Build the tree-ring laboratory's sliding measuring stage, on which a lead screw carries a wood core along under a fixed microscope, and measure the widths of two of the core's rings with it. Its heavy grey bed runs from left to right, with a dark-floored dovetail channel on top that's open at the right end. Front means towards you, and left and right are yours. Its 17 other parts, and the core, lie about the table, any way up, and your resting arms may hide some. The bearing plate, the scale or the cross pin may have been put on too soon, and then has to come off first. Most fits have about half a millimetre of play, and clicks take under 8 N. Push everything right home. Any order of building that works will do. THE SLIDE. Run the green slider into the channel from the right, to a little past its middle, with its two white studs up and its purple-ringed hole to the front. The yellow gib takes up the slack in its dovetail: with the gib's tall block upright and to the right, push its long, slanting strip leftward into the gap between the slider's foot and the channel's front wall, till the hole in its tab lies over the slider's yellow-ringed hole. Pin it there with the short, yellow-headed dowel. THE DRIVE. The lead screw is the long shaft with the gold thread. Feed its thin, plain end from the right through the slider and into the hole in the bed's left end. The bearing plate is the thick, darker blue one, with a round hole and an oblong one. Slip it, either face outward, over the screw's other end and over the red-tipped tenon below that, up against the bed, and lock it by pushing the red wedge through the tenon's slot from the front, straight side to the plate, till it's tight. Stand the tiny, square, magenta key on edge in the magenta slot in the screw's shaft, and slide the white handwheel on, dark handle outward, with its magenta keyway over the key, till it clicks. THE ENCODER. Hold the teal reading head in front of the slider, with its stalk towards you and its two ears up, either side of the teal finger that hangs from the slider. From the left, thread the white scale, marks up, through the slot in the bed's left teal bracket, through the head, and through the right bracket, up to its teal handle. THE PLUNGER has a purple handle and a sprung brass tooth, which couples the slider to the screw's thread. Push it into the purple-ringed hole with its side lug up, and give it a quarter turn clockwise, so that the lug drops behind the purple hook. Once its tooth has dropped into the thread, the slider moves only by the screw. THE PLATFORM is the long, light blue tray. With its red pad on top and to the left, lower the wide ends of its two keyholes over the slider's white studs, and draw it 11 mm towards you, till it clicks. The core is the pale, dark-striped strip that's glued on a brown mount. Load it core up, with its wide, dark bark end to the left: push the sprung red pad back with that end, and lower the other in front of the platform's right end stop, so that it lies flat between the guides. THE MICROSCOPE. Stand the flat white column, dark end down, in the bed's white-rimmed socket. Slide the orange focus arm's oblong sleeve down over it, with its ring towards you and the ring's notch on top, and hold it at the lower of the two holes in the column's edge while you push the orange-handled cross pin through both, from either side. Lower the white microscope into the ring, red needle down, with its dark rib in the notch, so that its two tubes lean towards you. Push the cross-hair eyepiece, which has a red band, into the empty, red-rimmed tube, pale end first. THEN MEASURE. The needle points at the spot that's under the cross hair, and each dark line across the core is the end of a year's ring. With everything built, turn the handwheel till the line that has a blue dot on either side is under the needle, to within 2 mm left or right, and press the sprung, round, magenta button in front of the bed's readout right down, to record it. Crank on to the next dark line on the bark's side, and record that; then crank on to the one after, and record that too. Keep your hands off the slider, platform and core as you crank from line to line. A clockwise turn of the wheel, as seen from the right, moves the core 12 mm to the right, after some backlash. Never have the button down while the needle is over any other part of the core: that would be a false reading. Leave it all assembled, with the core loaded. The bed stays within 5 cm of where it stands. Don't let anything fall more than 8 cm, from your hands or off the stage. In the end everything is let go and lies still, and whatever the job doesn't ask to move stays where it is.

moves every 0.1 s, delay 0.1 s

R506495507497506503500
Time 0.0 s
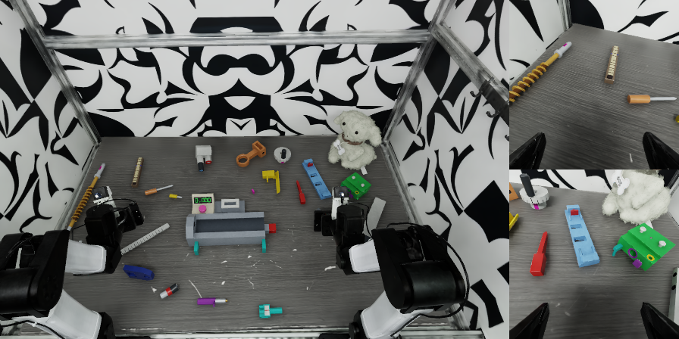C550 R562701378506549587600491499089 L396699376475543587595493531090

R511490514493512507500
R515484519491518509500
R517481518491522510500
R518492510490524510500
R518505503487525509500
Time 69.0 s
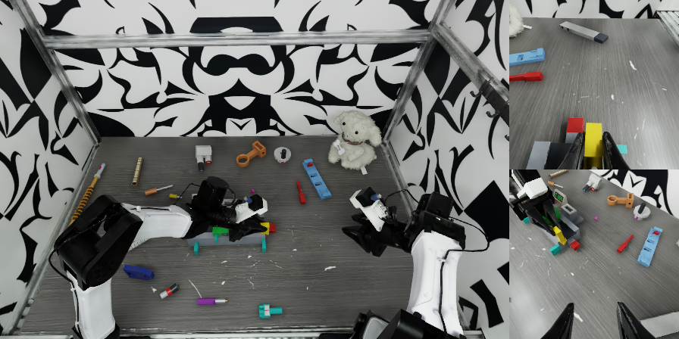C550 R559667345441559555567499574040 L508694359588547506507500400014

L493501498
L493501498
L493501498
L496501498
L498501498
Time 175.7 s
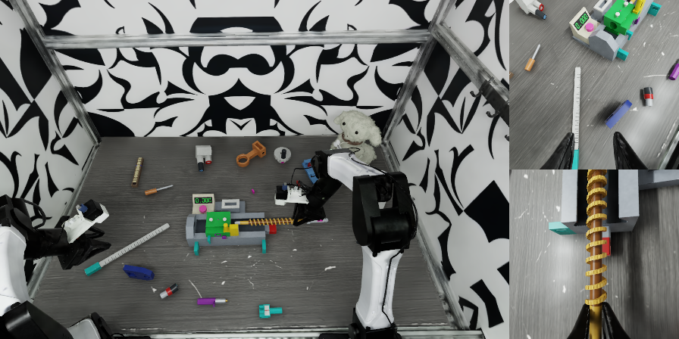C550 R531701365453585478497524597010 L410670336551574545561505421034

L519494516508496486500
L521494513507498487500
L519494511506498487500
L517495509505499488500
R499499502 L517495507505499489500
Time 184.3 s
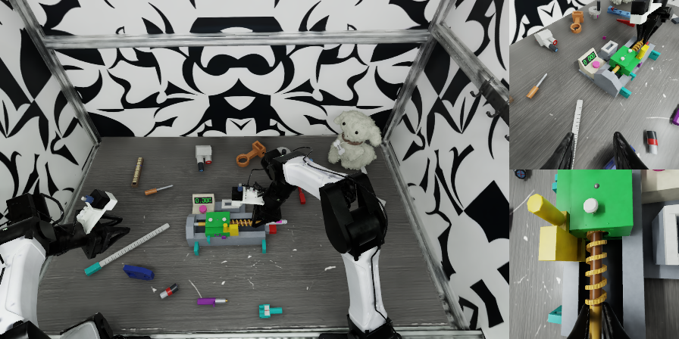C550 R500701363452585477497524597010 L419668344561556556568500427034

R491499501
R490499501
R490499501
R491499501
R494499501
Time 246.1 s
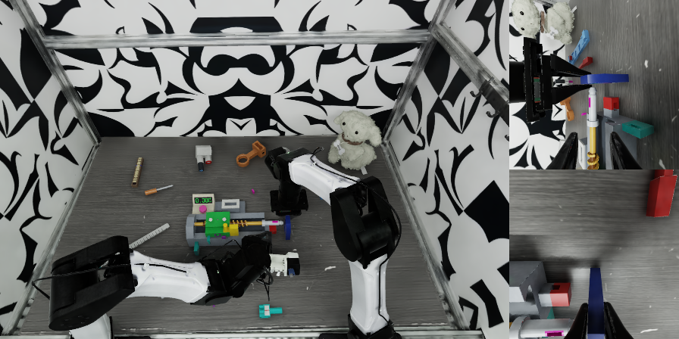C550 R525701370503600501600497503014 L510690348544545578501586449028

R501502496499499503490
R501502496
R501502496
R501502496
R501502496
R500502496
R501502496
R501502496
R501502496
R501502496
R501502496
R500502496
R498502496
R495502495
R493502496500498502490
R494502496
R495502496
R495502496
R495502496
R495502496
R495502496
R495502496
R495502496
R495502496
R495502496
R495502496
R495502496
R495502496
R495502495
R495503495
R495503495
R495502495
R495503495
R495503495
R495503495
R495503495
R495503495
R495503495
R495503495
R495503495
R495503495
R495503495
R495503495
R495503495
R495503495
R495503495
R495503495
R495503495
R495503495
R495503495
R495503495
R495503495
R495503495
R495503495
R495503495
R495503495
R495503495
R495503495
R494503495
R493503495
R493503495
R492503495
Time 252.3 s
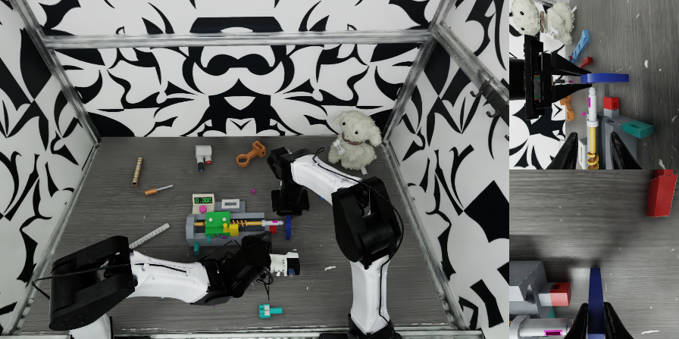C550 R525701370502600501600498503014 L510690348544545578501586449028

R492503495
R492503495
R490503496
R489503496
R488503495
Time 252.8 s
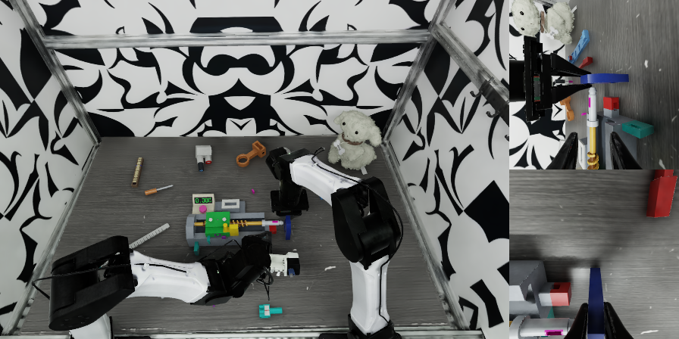C550 R525701370503600502600497504014 L510690348544545578501586449028

R486503496499500503490
R487503496499501504490
R487503496499501504490
R488503496498501505490
R488503496498501505490
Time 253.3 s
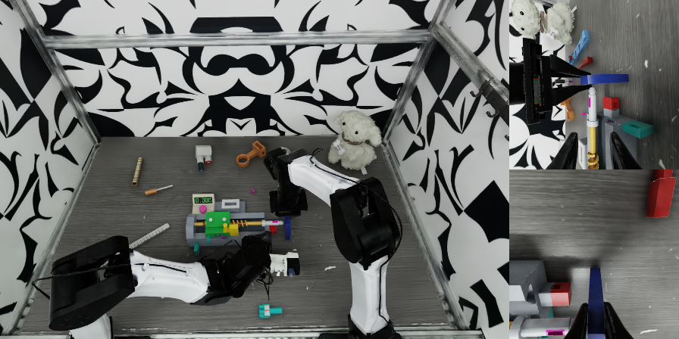C550 R525701370505600503600495504014 L510690348544545578501586449028

R487503496498500505490
R487503496498500505490
R488503496498500505490
R488503496498500505490
R488503496498500505490
R487503496498500505490
R488503496498500505490
R488503496498500505490
R488503496498500505490
R492502497498501505490
R496501499498501505490
R498500499497501505490
R500499500497501505490
R497499499497501505490
R496499498498500505490
R493499498498499504490
R492499497498499504490
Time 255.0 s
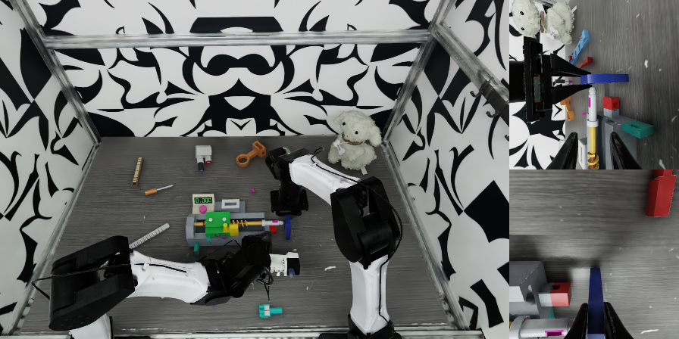C550 R525701370503600501600497503014 L510690348544545578501586449028

R491499498498499504490
R492499498499500504490
R491499498499500504490
R490499498499499504490
R489499498499499504490
R487499498499499504490
R486499498499499504490
R484499498499500504490
R485499498499500505490
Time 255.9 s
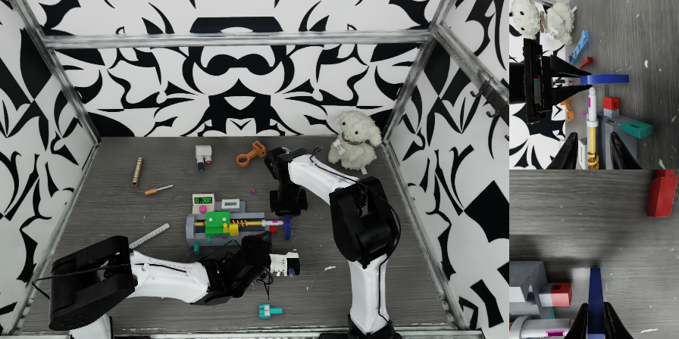C550 R524701370504600501600496504014 L510690348544545578501586449028

R487499499499500505490
R488499499499501505490
R488499499499501505490
R488499499499501505490
R488499499499500505490
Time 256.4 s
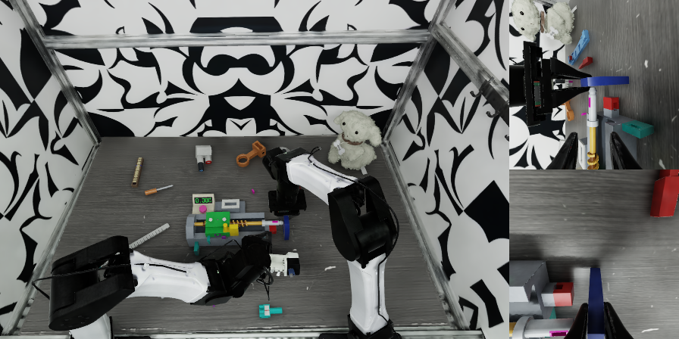C550 R524701370504600500600496504014 L510690348544545578501586449028

R489499499499500505490
R488499499500500505490
R488499499500500505490
R489499499500500505490
R489499499500500505490
R489499499499501505490
R489499499500501505490
R493499500500501505490
R496499500500501505490
R497499500500501505490
R499498500500501505490
R501498500500501505490
R503498500500501505490
R505498499500500504490
R503498499500500504490
R503498499500499503490
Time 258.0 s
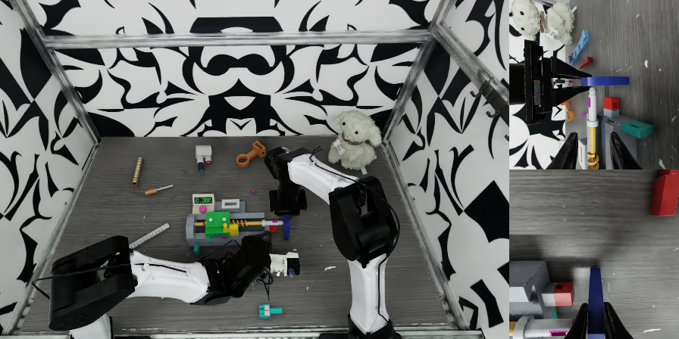C550 R524701370502600500600498502014 L510690348544545578501586449028

R503498499
R503498499
R502498499
R502498499
R502498499
R502498499
R502498499
R502498499
R502498499
R502498499
R502498499
R500497498
R498495497
R498495497
R500495498
R500495498
R500496498
R500495498
R500495498
R500496498
R500496498
R500496498
R499496498
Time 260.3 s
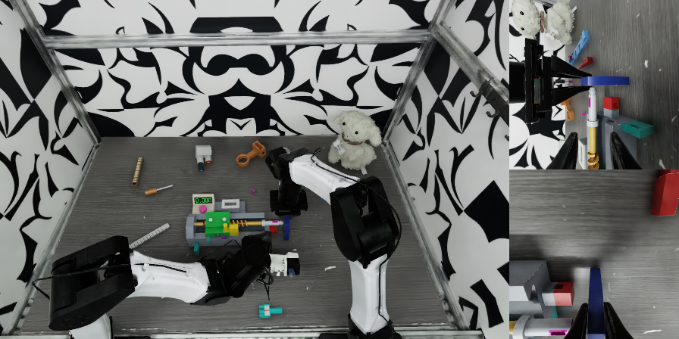C550 R524701370501600500600499503014 L510690348544545578501586449028

R499496499
R499496500
R500496500
R500496500
R500496500
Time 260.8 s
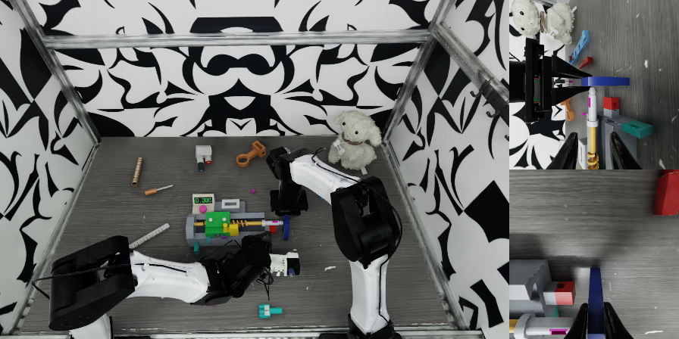C550 R524701370500600500600500503014 L510690348544545578501586449028

R500496500
R501496501
R502497501
R502497501
R502495501
R501494501
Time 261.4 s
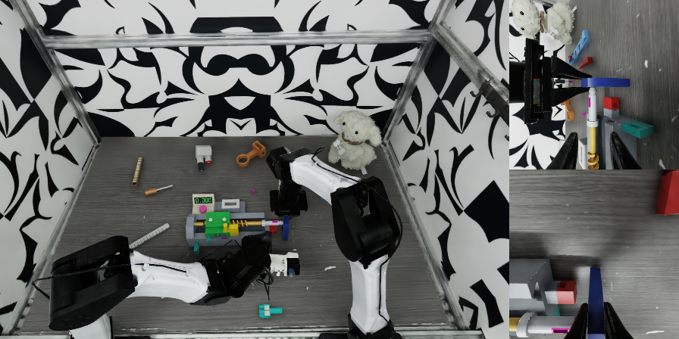C550 R524701370499600500600501503014 L510690348544545578501586449028

R501495501
R500496501
R500497502
R500497502
R500497502
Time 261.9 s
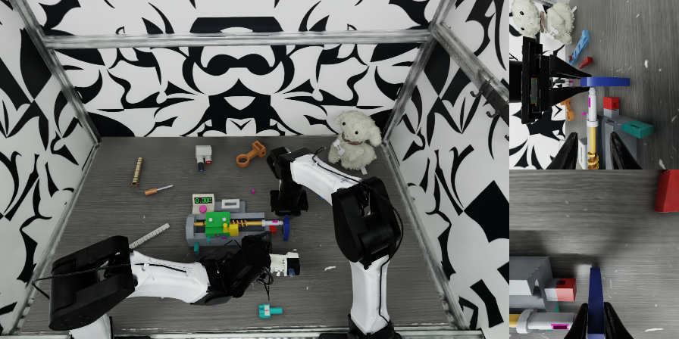C550 R524700369499600499600501503014 L510690348544545578501586449028

R500497503
R500497503
R500498502
hold
hold
hold
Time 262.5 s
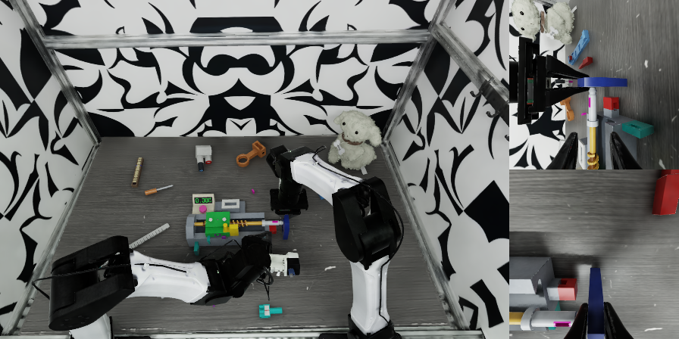C550 R524699370499600500600501503014 L510690348544545578501586449028

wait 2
R500502500
R500503500
R500503500
R500504500500499499490
R500505500
R500505500
R500504500
R500504500
R500504500
R500504500
R500504499
R500504499
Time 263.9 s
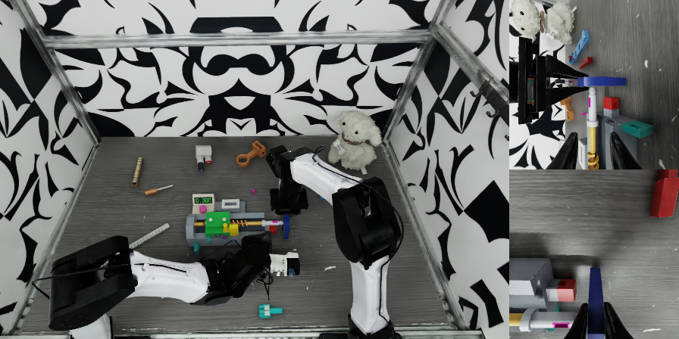C550 R524699370500600501600500503014 L510690348544545578501586449028

R500504498
R500504498
R501503498
R501503499
hold
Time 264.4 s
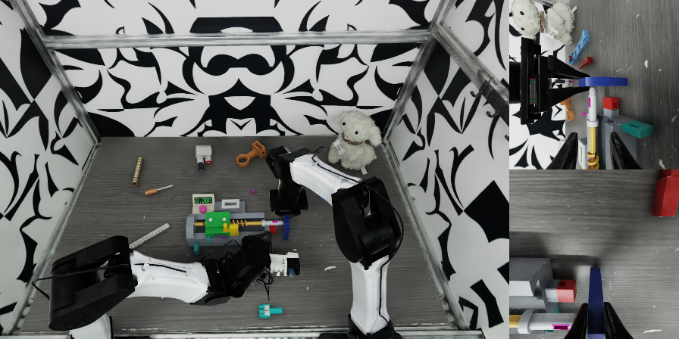C550 R524700370500600501600500504014 L510690348544545578501586449028

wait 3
R500502500
R499502500
R499503500
R498503500
R498502500
R497502499
R496502499
R496502500
R496502500
R495502500
R494501501
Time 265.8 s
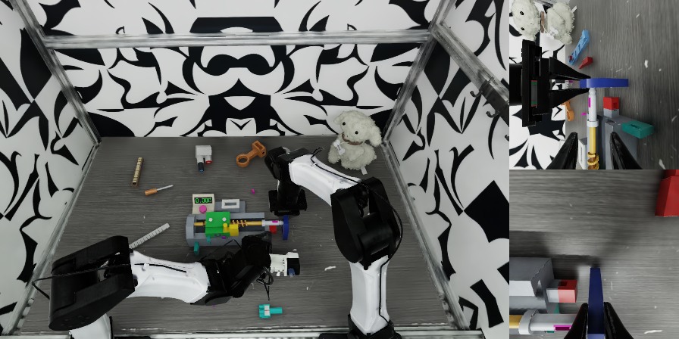C550 R523700370500600501600500505014 L510690348544545578501586449028

R494500501
R493499502
R493498503
R492498503
R491498502
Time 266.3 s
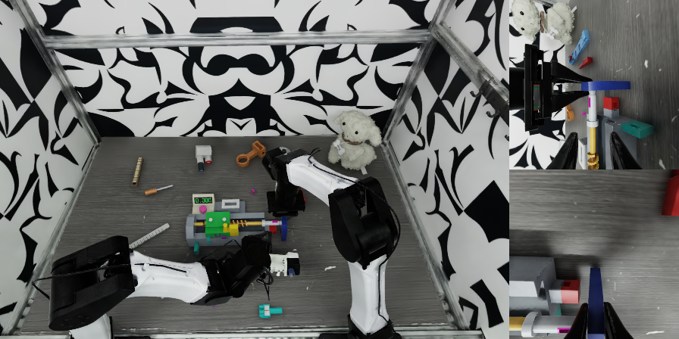C550 R522701369501600500600499506014 L510690348544545578501586449028

R491497502
R493497502
R495498502
R497498502
R497498502
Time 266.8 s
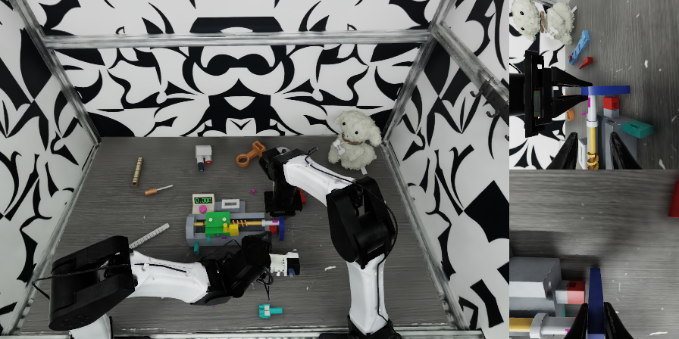C550 R520701369500600501600499506014 L510690348544545578501586449028

R498498501
R498498500
hold
hold
hold
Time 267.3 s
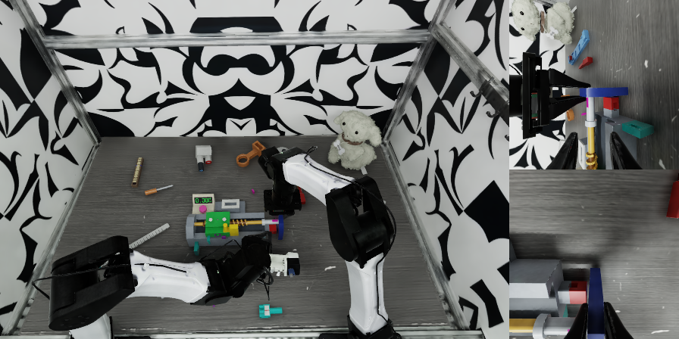C550 R519700370501600501600499504014 L510690348544545578501586449028

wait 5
R499500500
R498500500
R497500500
R497500500
R498500500
R498500500
R497500500
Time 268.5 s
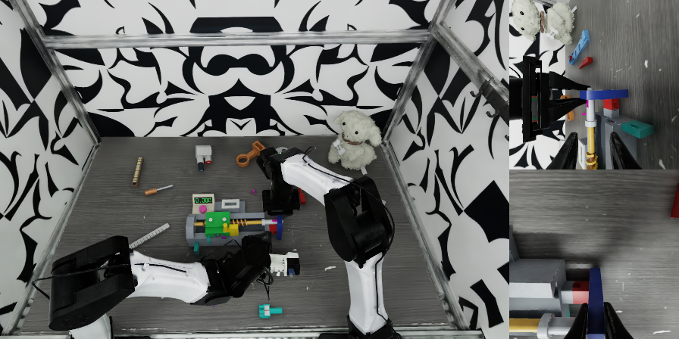C550 R518700370501600501600499504014 L510690348544545578501586449028

R496500500
R496500499
R496500500
R495500500
R497500500
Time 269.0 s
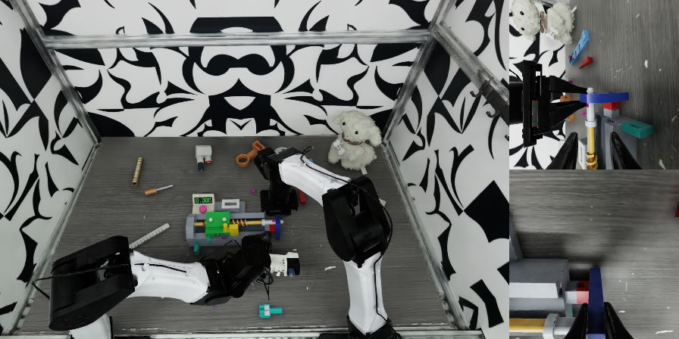C550 R517700370501600501600499504014 L510690348544545578501586449028

hold
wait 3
R497499500501500501490
R495499500
R492499499
R490499499500499502490
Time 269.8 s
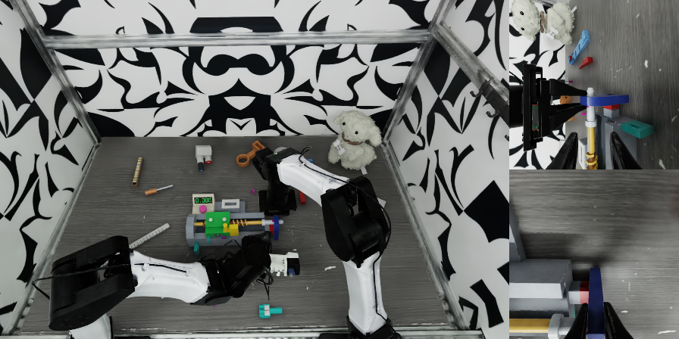C550 R516700370501600501600499504014 L510690348544545578501586449028

R489499499
R489499499
R489499499
R489499499
R489499499
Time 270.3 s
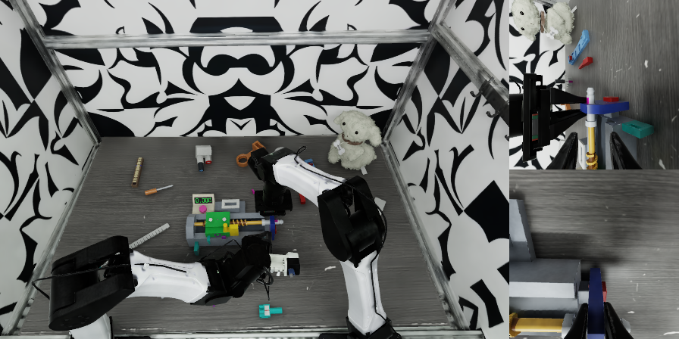C550 R513700369500600501600500505014 L510690348544545578501586449028

R489499499
R490499499
R489499499
R490499499
R490499499
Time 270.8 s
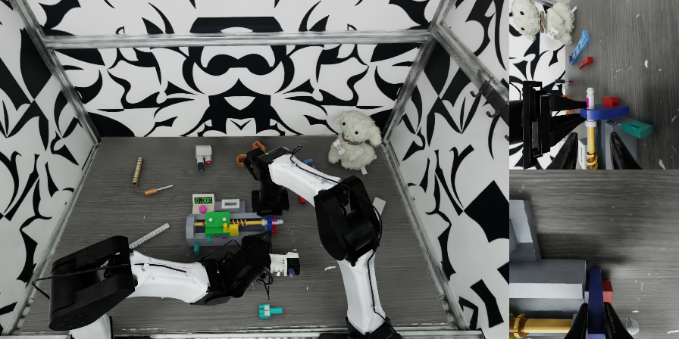C550 R511700369501600500600499504014 L510690348544545578501586449028

R490499499
R490499499501499503490
R490499499501499503490
R490499500501499503490
R490499499501499503490
R491499499500499503490
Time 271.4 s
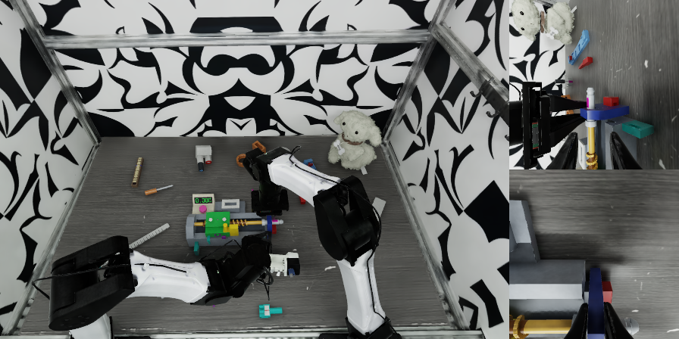C550 R511700369502600501600498503014 L510690348544545578501586449028

R491499499500499503490
R492499499500499503490
R492499499500499503490
R492499499500499503490
R492499499500499503490
R492499499500499503490
R492499499500499503490
R492499499500499503490
R492499499500499503490
R492499499500499503490
R495499500500500503490
R498499501500500503490
R498499501500501503490
R500500501500501503490
R502500502499501503490
R502500502499501503490
R502500502
R502500502
R502500502
R502500501
R502500501
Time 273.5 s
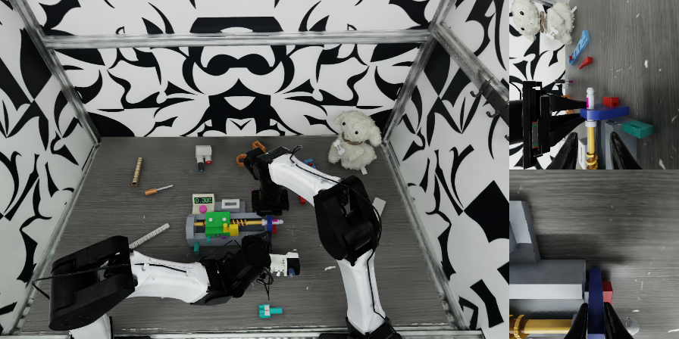C550 R511700369501600500600499503014 L510690348544545578501586449028

hold
hold
hold
hold
hold
hold
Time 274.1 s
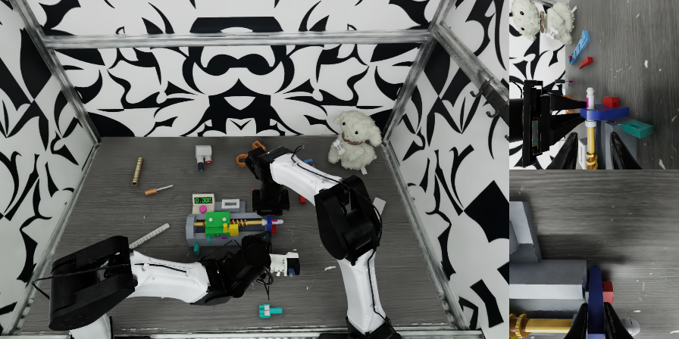C550 R511700370499600499600501502014 L510690348544545578501586449028

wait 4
R501500500500500500490
hold
hold
R501500500500500500514
R501500500500500500507
R501500500500500500506
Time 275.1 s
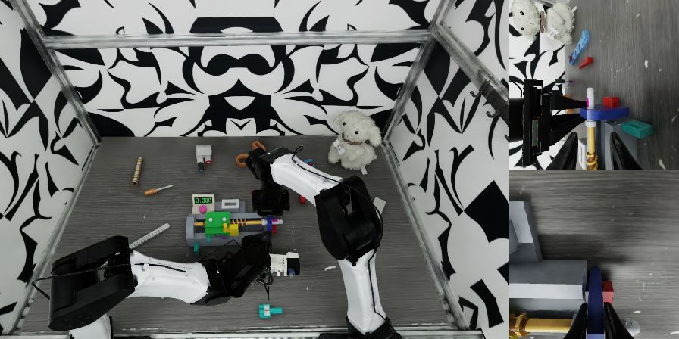C550 R512700370499600499600501502019 L510690348544545578501586449028

R497500500
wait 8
R498500501
R498500502
R498501503
R498501504
R498501504
R498501504
R498501504500500500480
R498501504500500500480
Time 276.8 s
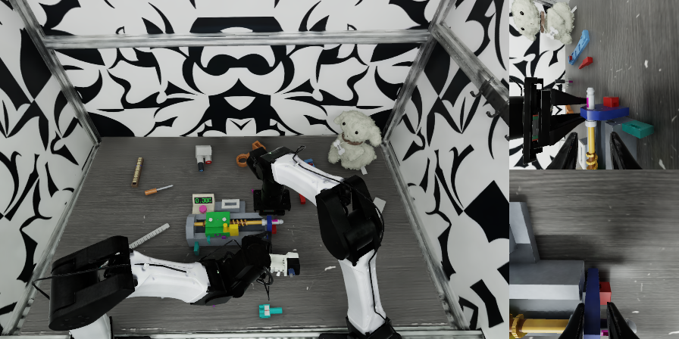C550 R511700370498600500600502503017 L510690348544545578501586449028

R502501504499501499487
R502501503499501500487
R502501503500501500487
R501501503
R501501503
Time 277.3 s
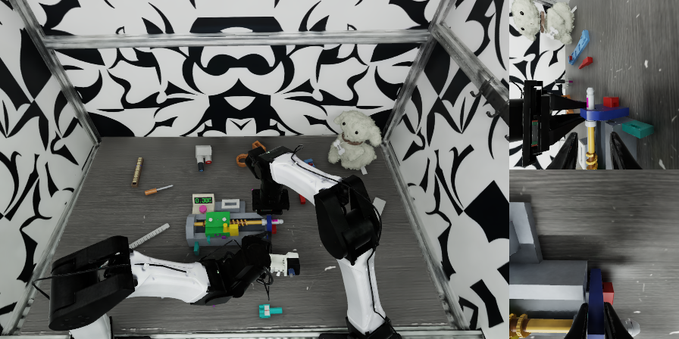C550 R511700370499600499600501503014 L510690348544545578501586449028

R501501503
R501501503
R501501503
R501501503
R501501502
R501501502
R501501502
R501501502
R501501502
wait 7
R497500500
R494500499501499500490
R495500499
R494499499
R492499498501498501490
R491499498
R490498497
R488498497
R487498497
R487498497
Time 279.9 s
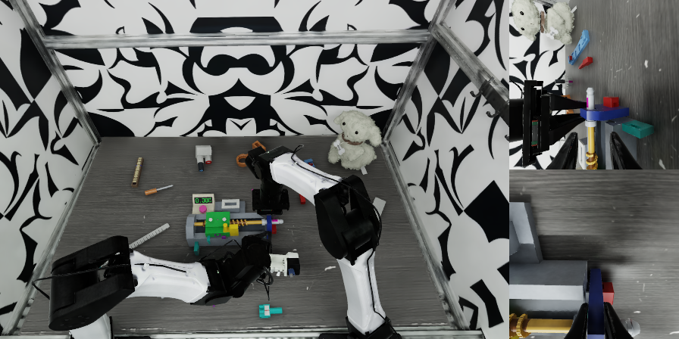C550 R511700370499600499600501503014 L510690348544545578501586449028

R487498497
R487498497
R487498497
R487498497
R487498497
R487498497
R487498497
R487498497
R487498497
R487498497
R487498497
R487498497
R490498498
R493498499501499501490
R496498500
R496498500
R498499500501500501490
R501499501
R502499501
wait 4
R501499499
R503499499
R504499499
R505500499
R505500499
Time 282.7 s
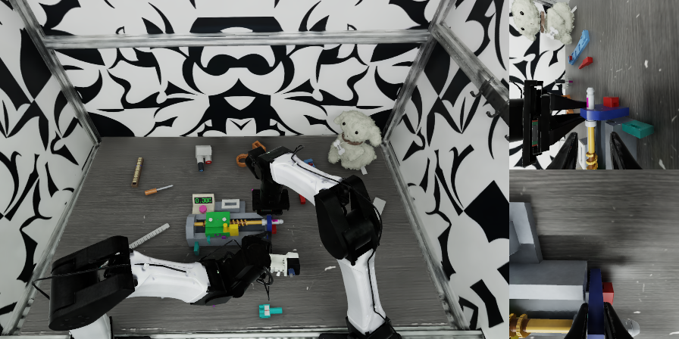C550 R511700370499600499600501503014 L510690348544545578501586449028

R505500499
R505500499501500499514
R505500499501500499508
R505500499501500499507
R510498490496500496500
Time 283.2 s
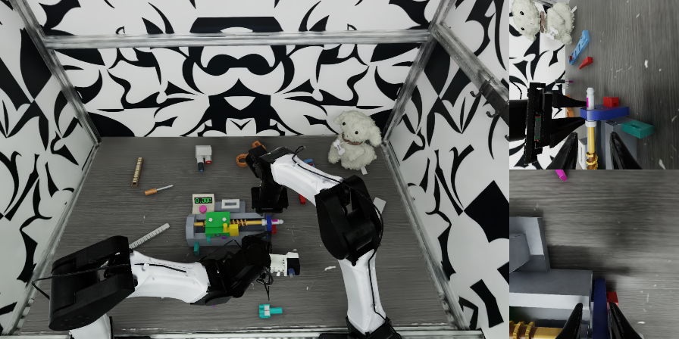C550 R509701373495600505600505503023 L510690348544545578501586449028

R512498485494500495500
R510497486495500496500
R509497487495500496500
R508497489496500497500
R506496492497500498500
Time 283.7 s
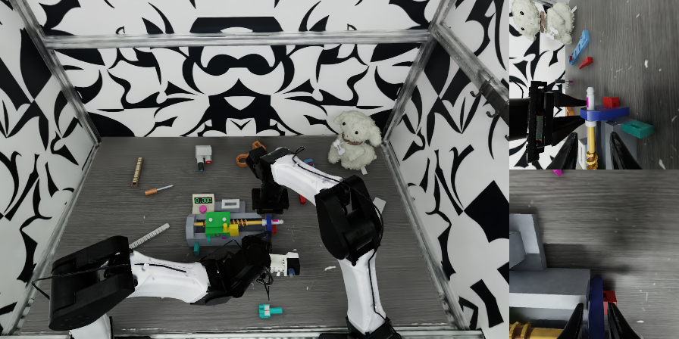C550 R510701372497600503600503503022 L510690348544545578501586449028

R504496495
R502496498
R501496500
R500497500
hold
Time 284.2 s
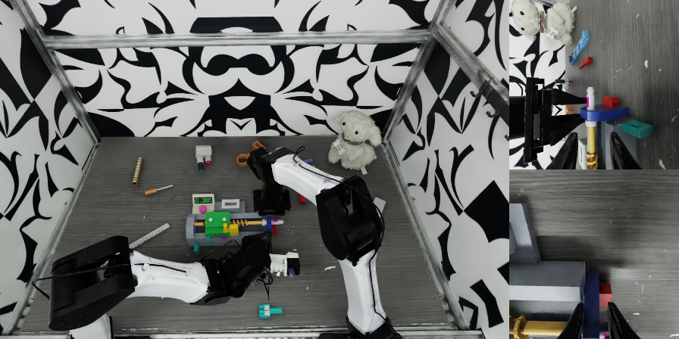C550 R512701370498600500600502503022 L510690348544545578501586449028

hold
R500500503
R500500504
R500500506
R499500507
R498500507
R498500507
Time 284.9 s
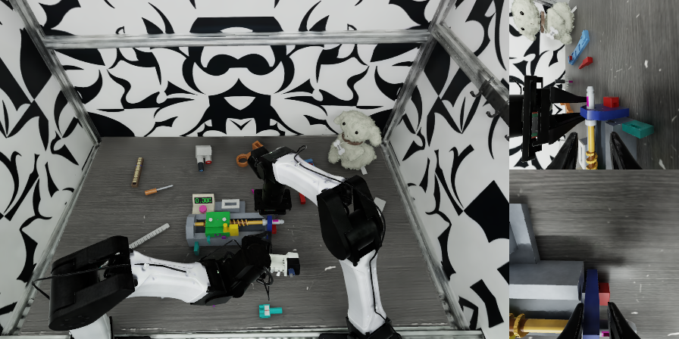C550 R512700370498600500600502503022 L510690348544545578501586449028

R498502506501500500478
R498502506501500500478
R501503505501500498487
R501503505501500498487
R501503505501500498487
R501502505
R501502505
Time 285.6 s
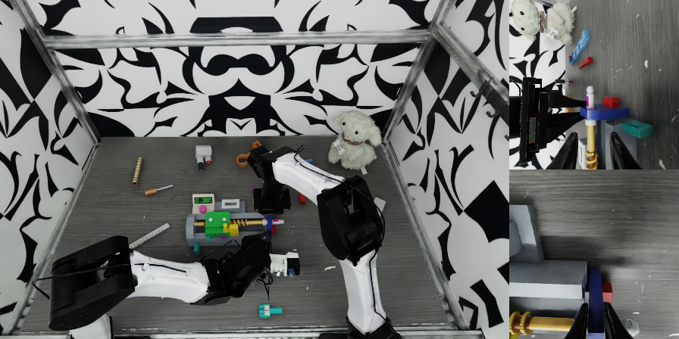C550 R511700370497600500600503503014 L510690348544545578501586449028

R501502505
R501502505
R501502505
R501502505
R501502504
